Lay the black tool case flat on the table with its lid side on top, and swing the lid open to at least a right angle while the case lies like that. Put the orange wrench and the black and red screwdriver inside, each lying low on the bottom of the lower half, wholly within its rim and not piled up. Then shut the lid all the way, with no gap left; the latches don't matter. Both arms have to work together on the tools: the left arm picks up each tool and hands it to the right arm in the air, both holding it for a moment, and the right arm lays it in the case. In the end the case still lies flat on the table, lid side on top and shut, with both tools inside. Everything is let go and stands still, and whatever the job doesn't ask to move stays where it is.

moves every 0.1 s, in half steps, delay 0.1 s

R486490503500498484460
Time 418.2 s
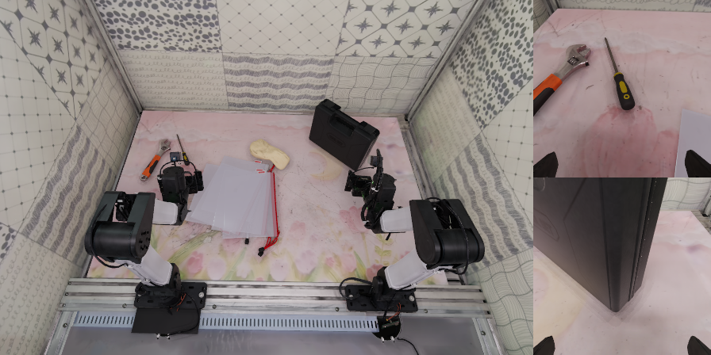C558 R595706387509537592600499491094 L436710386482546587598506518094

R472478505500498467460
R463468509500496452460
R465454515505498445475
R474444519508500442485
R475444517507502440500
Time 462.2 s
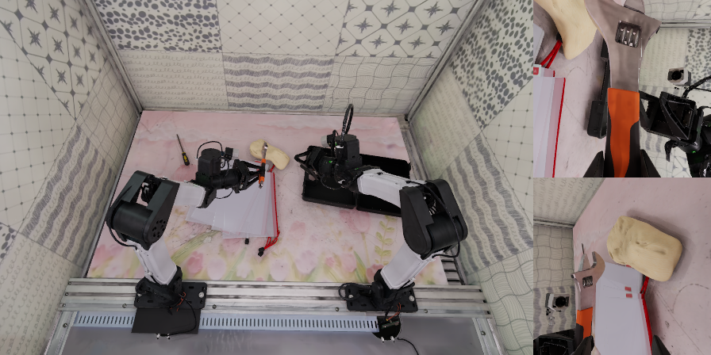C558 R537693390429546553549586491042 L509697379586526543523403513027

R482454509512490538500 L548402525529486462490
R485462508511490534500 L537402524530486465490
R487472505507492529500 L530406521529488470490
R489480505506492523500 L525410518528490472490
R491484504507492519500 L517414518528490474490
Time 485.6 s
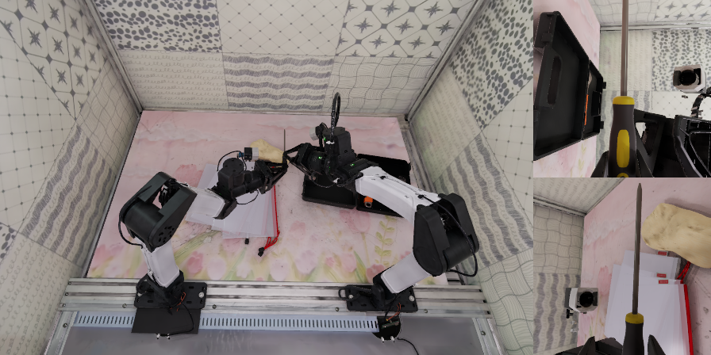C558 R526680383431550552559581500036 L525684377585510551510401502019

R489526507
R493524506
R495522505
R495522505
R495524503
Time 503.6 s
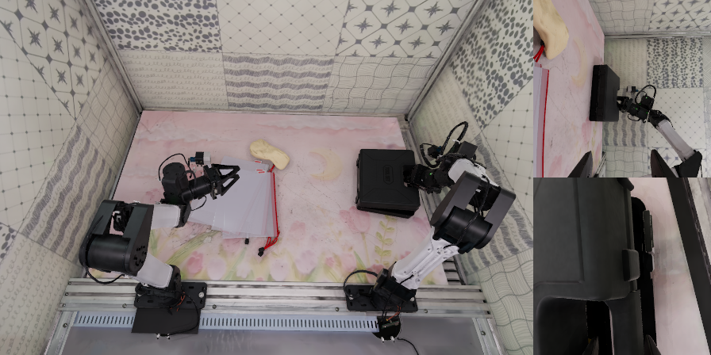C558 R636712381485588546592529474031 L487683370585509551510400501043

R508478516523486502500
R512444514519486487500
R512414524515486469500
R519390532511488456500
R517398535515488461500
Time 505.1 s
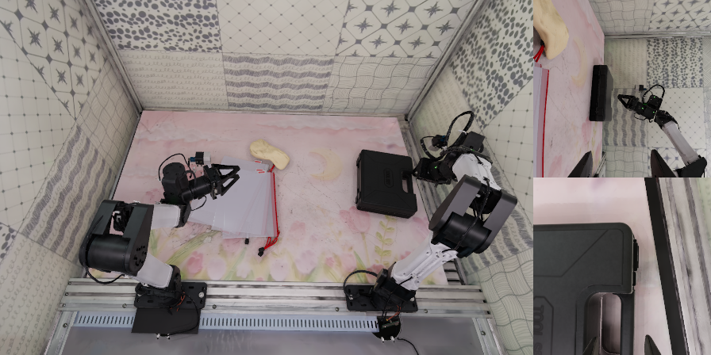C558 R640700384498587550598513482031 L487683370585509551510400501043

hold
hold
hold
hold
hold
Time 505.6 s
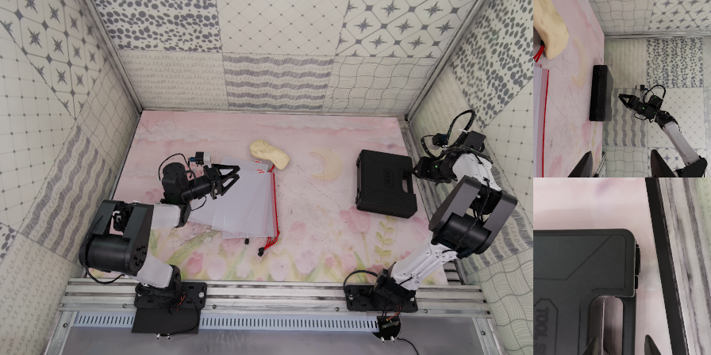C558 R640700384497586551598513483031 L487683370585509551510400501043

hold
hold
hold
hold
hold
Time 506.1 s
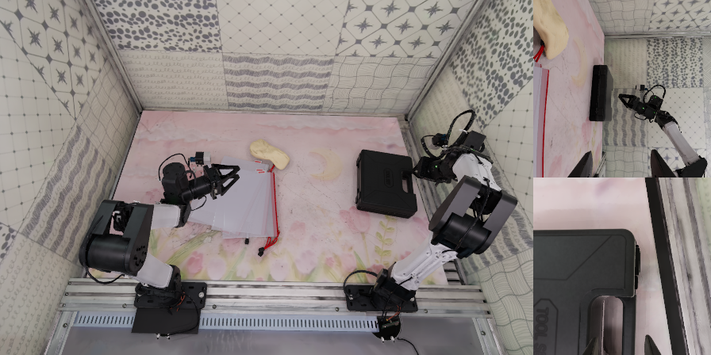C558 R640700384497586551598513483031 L487683370585509551510400501043

hold
hold
hold
hold
hold
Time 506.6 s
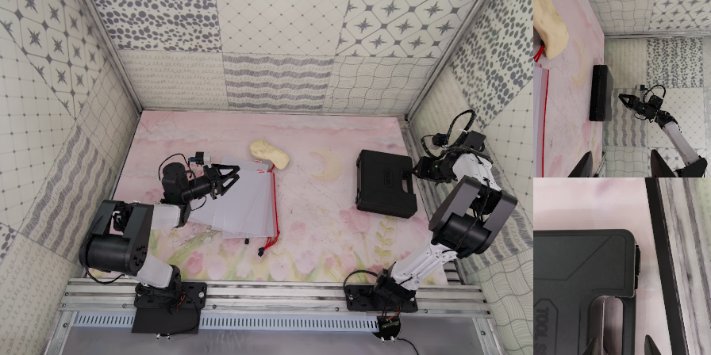C558 R640700384497586551598513483031 L487683370585509551510400501043

done
